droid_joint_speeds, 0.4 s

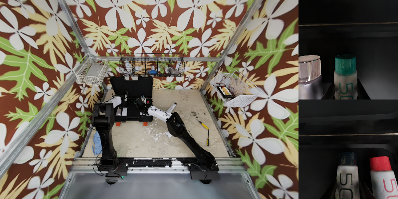R joints 47 157 135 -28 29 35, 500 124 27, 73 9 -68, 5 -100 -7, 30. L joints -1 124 87 -31 -1 -1, 491 302 25, 37 2 -93, -1 -100 -2, 31. Camera -45 63 797, 63 0 -78, 0 -100 0

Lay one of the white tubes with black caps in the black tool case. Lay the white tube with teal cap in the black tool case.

[0.00, -0.01, -0.01, 0.01, 0.00, 0.00, 0.75, 0.00, -0.01, -0.02, 0.01, 0.01, 0.00, 0.74]
